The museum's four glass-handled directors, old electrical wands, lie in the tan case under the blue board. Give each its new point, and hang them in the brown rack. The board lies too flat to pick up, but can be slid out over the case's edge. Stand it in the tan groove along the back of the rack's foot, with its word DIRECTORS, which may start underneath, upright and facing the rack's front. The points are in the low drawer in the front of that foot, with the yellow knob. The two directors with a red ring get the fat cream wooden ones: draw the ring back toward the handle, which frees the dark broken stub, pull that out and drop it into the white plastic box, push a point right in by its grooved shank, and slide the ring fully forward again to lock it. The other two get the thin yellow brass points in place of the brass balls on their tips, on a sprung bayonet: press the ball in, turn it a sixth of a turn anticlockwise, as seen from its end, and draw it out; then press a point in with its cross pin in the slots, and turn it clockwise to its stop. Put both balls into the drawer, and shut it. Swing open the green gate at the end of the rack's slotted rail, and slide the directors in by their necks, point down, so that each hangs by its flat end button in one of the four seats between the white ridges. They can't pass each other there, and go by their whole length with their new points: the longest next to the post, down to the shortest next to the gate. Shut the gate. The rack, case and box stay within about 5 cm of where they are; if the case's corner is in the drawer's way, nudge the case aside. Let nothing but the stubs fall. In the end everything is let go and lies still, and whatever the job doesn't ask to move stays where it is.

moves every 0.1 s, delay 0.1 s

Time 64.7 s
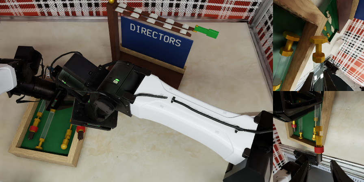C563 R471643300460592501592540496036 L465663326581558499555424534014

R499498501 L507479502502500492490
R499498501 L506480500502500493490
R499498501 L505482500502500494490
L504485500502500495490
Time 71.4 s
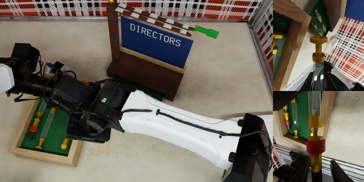C563 R467652294462592500592538496036 L466658327585553501549419532014

R501486495501499503500
R501486495501499503500
R500487496
R500491496
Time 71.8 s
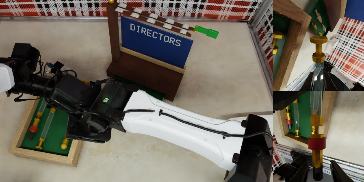C563 R468649294460591501591541497036 L466658327585553501549419532014

R500497497
hold
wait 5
R500501499500500499495
R500501500500500499495
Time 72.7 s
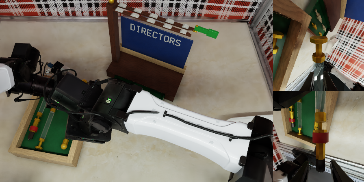C563 R468648293459591501591541498035 L466658327585553501549419532014

R500501500500500500495
R499501501500500500495
R499500501500500500495
R499500501500500500495
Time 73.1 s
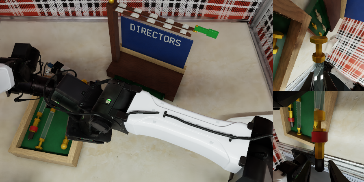C563 R468648293459591501591541498028 L466658327585553501549419532014

R499500501500500500495
R499500501500500500495
R499500501500500500495
R499500501500500500495
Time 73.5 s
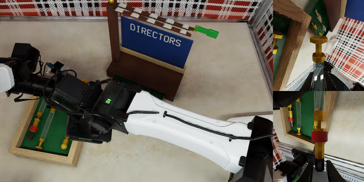C563 R468648293459591501591541498021 L466658327585553501549419532014

R499500501500500500495
R499500501500500500495
R499501501500500500495
R499501501500500500495
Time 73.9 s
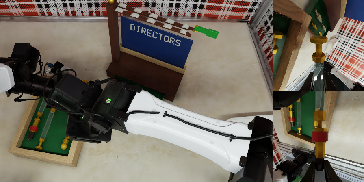C563 R468648293459591501591541498014 L466658327585552501549419532014

R499502501500501500495
R499502501500501500495
R500501500501499500508
R500501499501497501500
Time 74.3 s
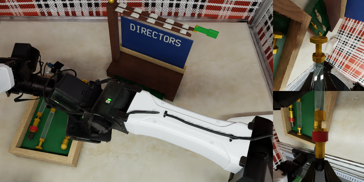C563 R468648293459591501591541497013 L466658327585552501549419532014

R500500496499499500500
R500500494497500499500
R501499492500501499500
R501498490502502499500
